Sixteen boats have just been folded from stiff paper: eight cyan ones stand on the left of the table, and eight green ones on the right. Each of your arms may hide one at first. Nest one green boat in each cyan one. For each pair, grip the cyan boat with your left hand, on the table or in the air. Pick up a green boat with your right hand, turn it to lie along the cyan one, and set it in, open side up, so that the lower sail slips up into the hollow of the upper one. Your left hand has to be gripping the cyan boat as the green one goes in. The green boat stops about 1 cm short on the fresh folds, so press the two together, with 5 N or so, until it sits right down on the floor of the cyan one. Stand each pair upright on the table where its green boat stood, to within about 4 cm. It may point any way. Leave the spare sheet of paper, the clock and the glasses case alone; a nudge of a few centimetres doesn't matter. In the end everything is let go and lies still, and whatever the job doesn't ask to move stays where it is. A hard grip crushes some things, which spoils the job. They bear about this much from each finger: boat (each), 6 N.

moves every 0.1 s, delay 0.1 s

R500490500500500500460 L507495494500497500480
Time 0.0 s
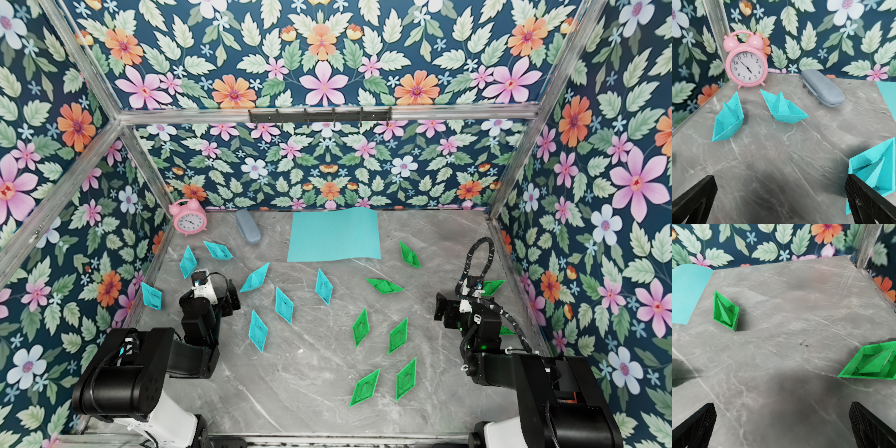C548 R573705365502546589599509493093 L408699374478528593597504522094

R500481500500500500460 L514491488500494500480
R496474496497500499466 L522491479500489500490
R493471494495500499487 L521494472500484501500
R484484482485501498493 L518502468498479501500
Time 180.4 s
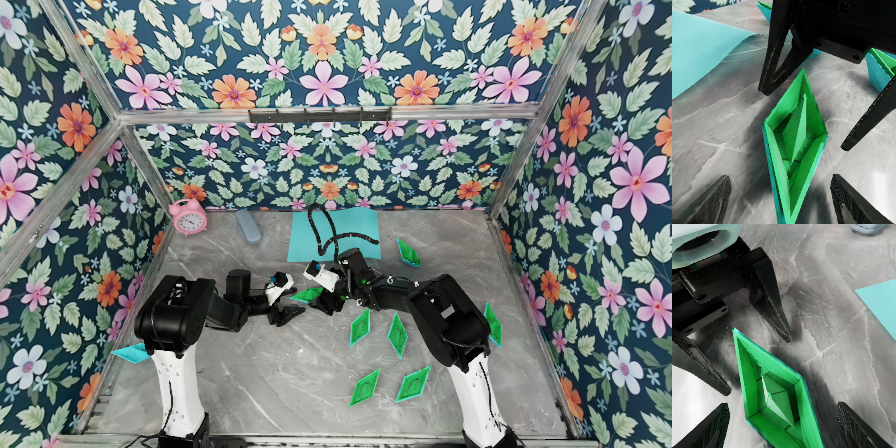C548 R476715375427564524535505594074 L465719372585540533540491409073

R489486511498502483500 L480441499512487498500
R495499505497502486500 L482455502510488498500
R499516502495502486500 L480461505510486498500
R501526501495502488500 L480464508511486498500
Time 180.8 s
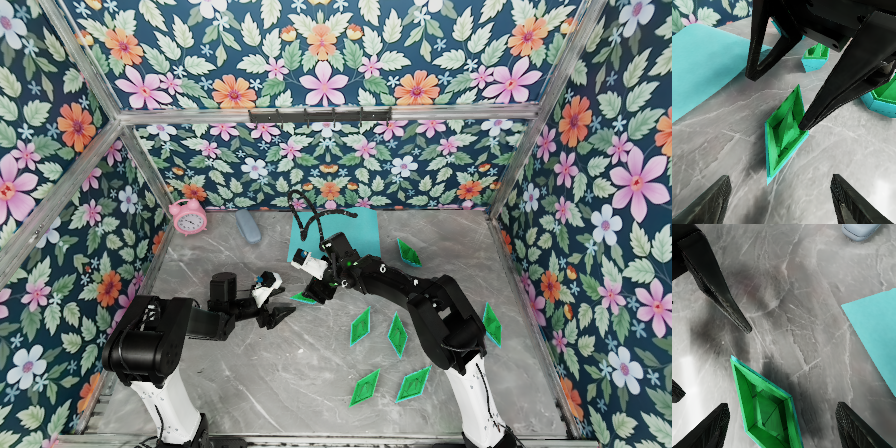C548 R473708377438574525537500593074 L459710368581541543550492414073

R497522504496502490500 L479463506512486499500
R493513506499501494500 L482461509514487499500
R490506509 L485461511514489499500
R489504509 L488464510514491498500
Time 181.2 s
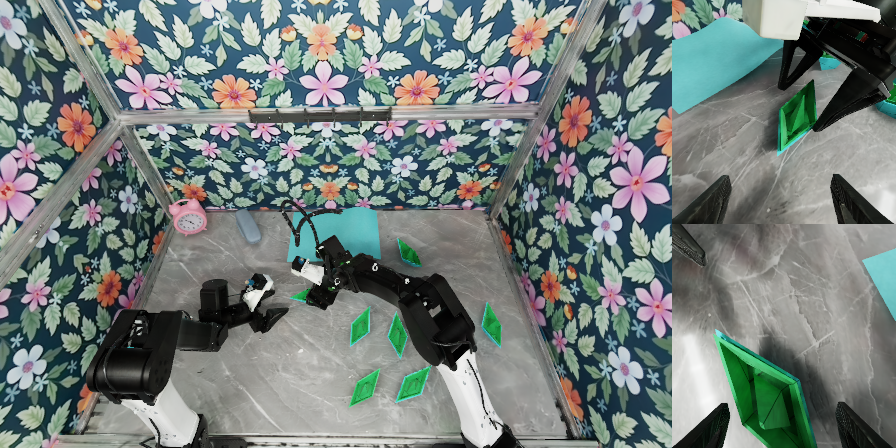C548 R476715375448583520539502592074 L454709366575543551560491420073

R489505510503500503500 L488466511514492498500
R488505510503500504500 L489466510514493499500
R488506510503499504500 L490465510514493499500
R487505510503499505500 L492464511515495499500
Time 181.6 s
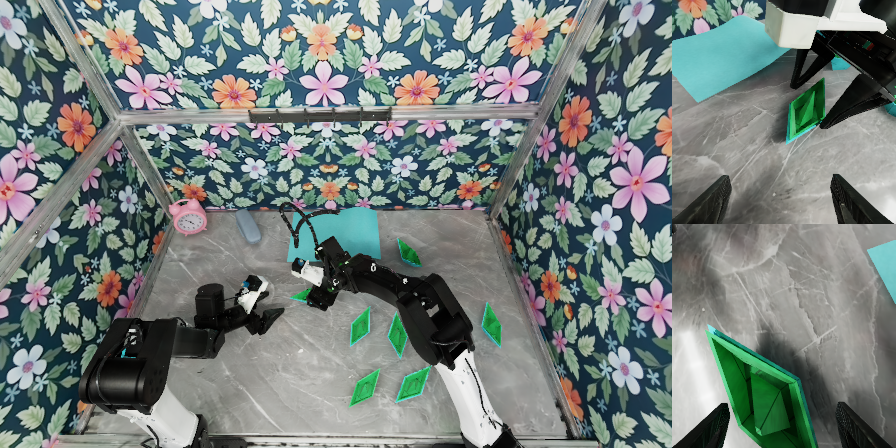C548 R476717375451585519539502592074 L451708365569543558567491427073

R487505510504499505500 L493466511514496499500
R487503511504500505500 L495468511514497499500
R487501511504500505500 L497468511514498498500
R487501510504499505500 L498468511514499498500
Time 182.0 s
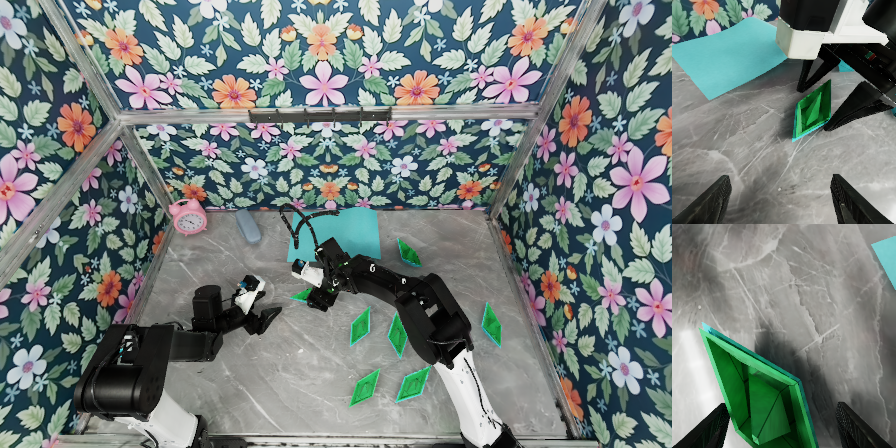C548 R476718375451585519539502592074 L449707365566544561570492429073

R487501510504499505500 L499468511514500498500
R487501510504499505500 L499468511515500499500
R487501510503499505500 L500471510513501499500
R488500508503500505500 L501479507510501499500
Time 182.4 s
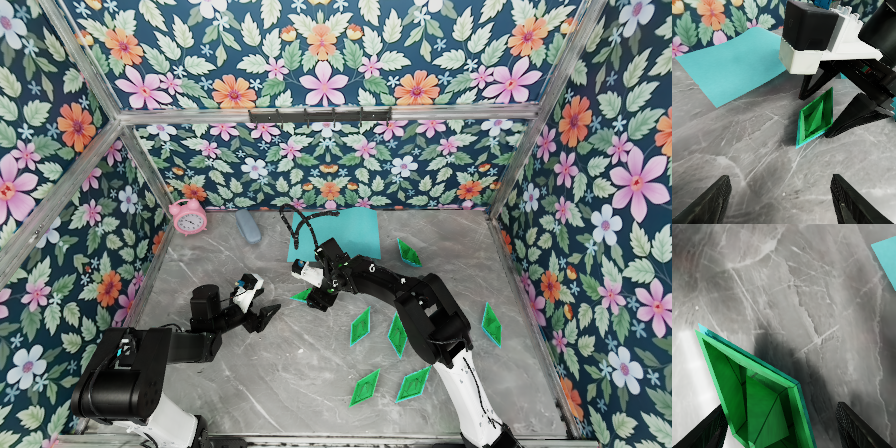C548 R476719376451585520539501592074 L448703366566540564571495430073

R489495508503500505500 L501487504506501499500
R490490506503500505500 L501493502504501499500
R493491504502500504500 L501496501
R496494502 L501498500
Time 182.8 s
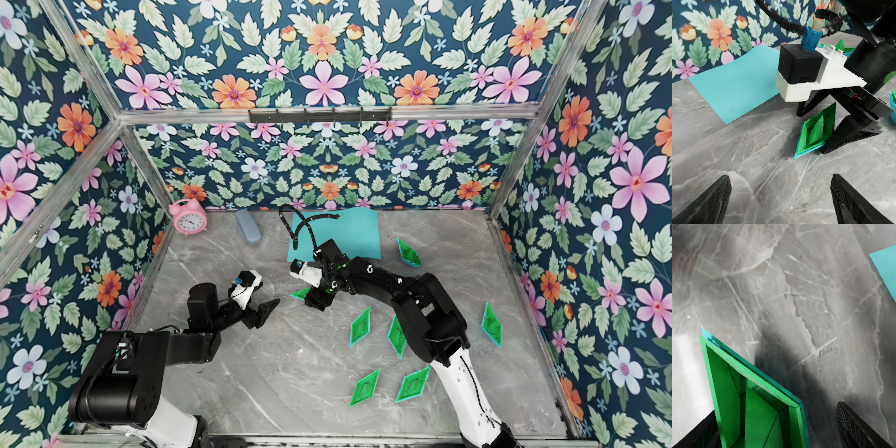C548 R474720378449583522539500592074 L448699368566535566571500430073

R499497500
R500498499 L501502499
L500502499
L500502499
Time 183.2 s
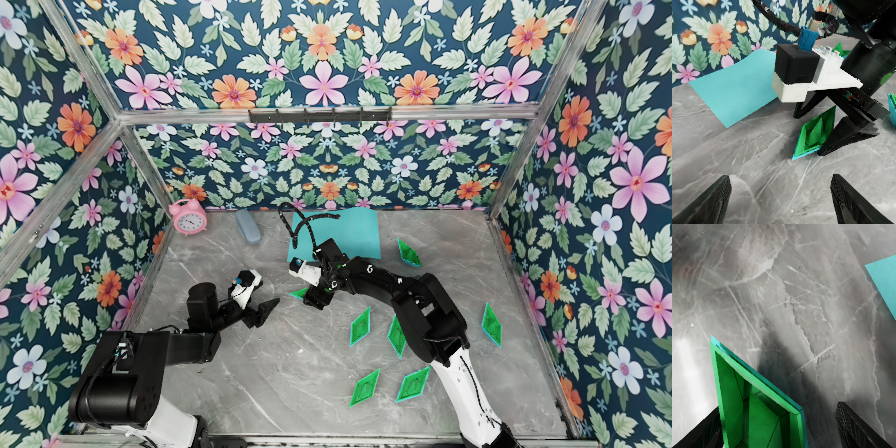C548 R473719378447582522539500592074 L449699368567534566571500429073

L500502499
L500502499
L500502499
L500502499
hold
R501499497500496499495 L492497497499494500500
R501499494500493499495 L485493494499490500500
R501499494500493499500 L484492495499489500500
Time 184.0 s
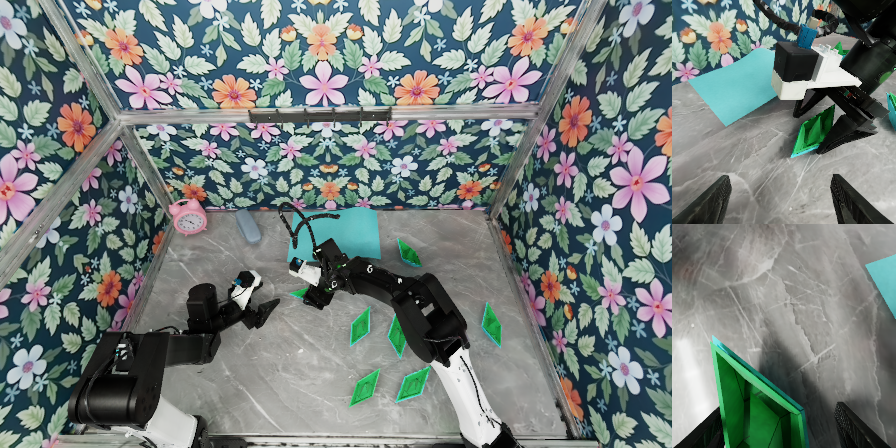C548 R473719378447582521538501592071 L448698367566534567571499430073

R501499495500493500500 L482494498500488501500
R501498495500493500500 L483501498498487501500
R501498496500494500500 L482505497497487501500
R502499497501494499500 L483503499498488501500
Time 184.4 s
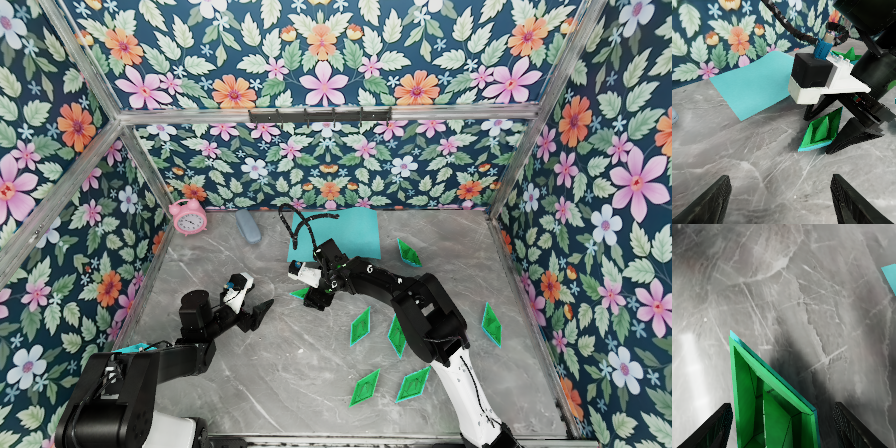C548 R472719376446582518533501594070 L444696364559533573578500437073

R502498497501495499500 L484501500499489501500
R502498498501496499500 L487501500499491500500
R502498499500497499500 L487501500499491500500
R502498500 L487500501500491501500
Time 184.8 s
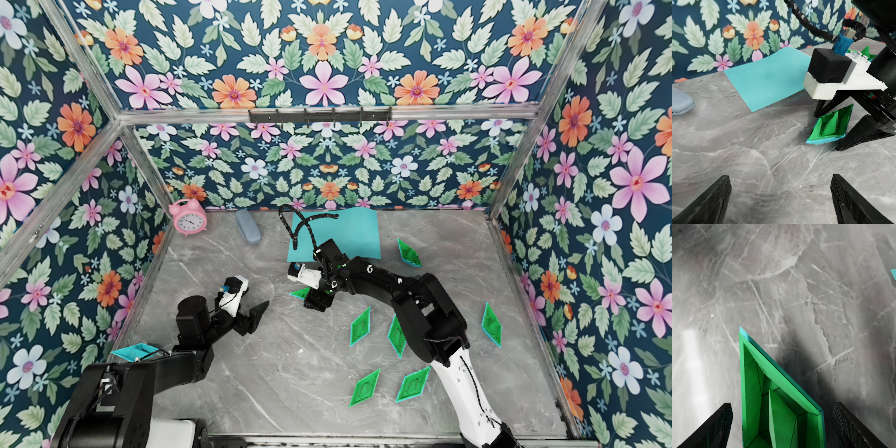C548 R472720375445582517530501595070 L441697363554534577582499443073

R502498500 L487499501500492501500
R502499500 L490498501501493501500
R503500500 L492498502501495501500
R502500501 L495500502500496501500
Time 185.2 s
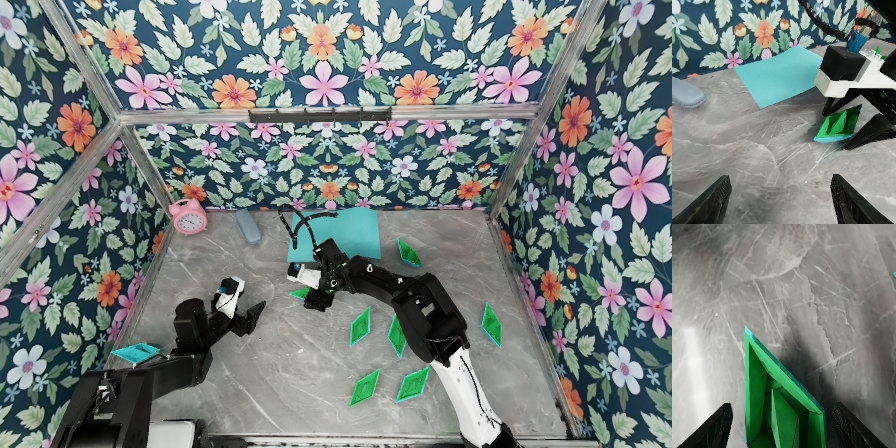C548 R472719375446582515528501596070 L438697363549534580585499448073

L496499503501497501500
L496498503
L497498503
L497498502
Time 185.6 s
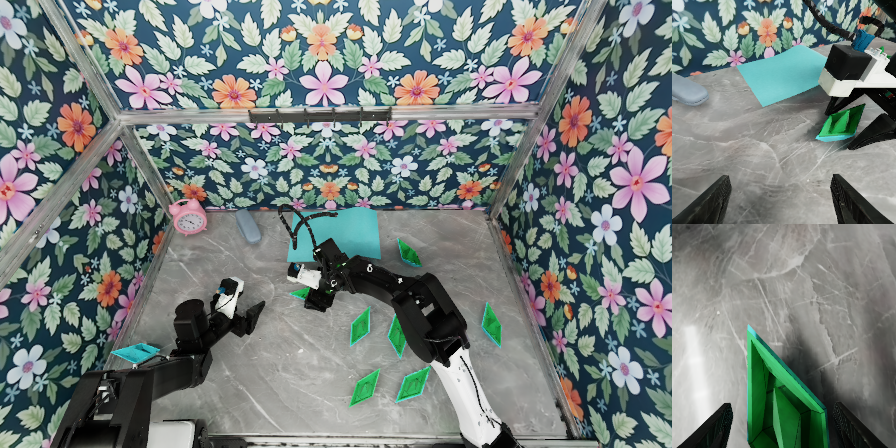C548 R472719374446583515528501596070 L438697363548535581586499449073

L498498502
L499498501
L500498501
hold
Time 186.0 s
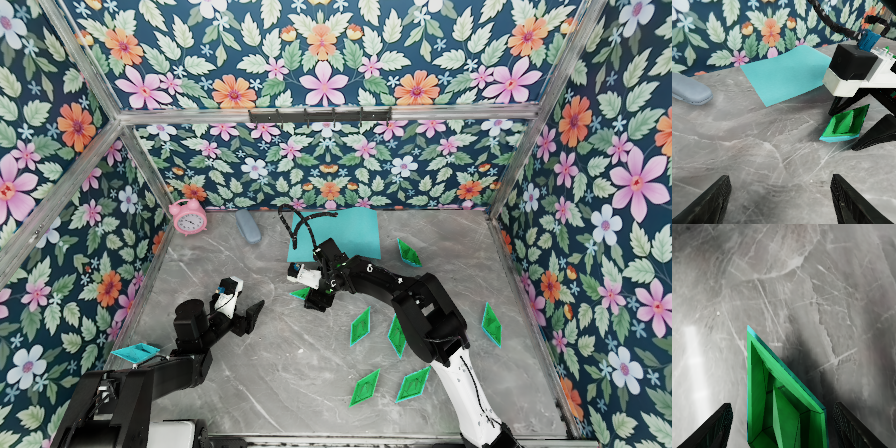C548 R472719374446583515528501596070 L437697363546535582587500451073

hold
hold
hold
R500500500500500501478 L491500496500494500500
R500500500500500501478 L481500492500487500500
